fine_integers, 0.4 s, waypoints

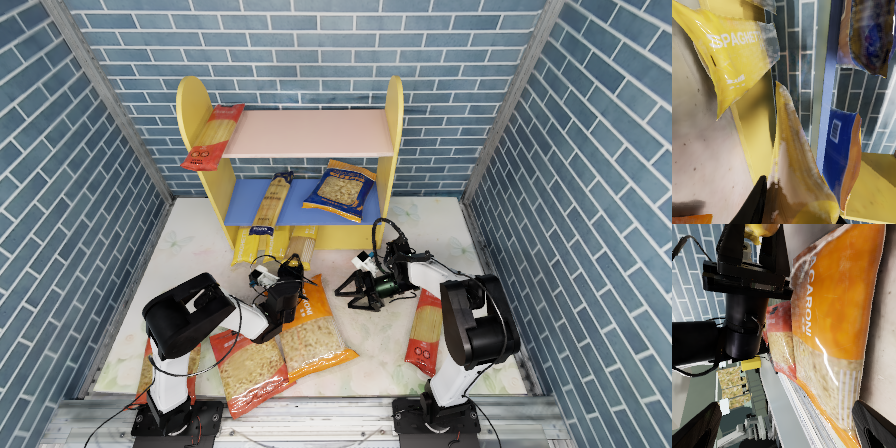R 252 -98 124, -13 92 -38, 8 -37 -93, 92. L 386 49 103, 98 -7 -17, 17 -5 98, 28. Camera -123 -65 881, 64 -1 -77, -1 -100 0
25246,-9755,12425,-19507,-1633,736,9174,38572,4899,10297,13957,12591,10994,2780

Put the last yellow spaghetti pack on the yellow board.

25426,-9812,12343,-19655,-1657,647,9240,46268,4799,8914,13537,13272,11328,0
